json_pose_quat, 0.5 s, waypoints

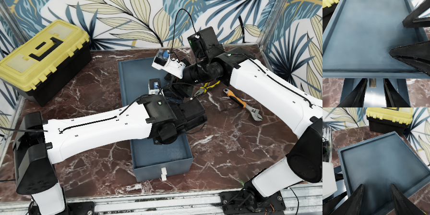R 317 -46 235, 26 68 -69, 95 -32 5, 60. L 242 -8 190, 70 11 -71, 13 -99 -2, 33. Camera -121 1 777, 55 -4 -83, -7 -100 0
{"right": {"position": [0.317, -0.046, 0.235], "rotation": [0.213, -0.741, -0.542, -0.334], "gripper": 0.060}, "left": {"position": [0.242, -0.008, 0.190], "rotation": [0.036, -0.922, -0.058, -0.381], "gripper": 0.033}}

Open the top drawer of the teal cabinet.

{"right": {"position": [0.315, -0.052, 0.206], "rotation": [0.205, -0.756, -0.549, -0.293]}, "left": {"position": [0.241, -0.008, 0.190], "rotation": [0.028, -0.926, -0.056, -0.372], "gripper": 0.000}}
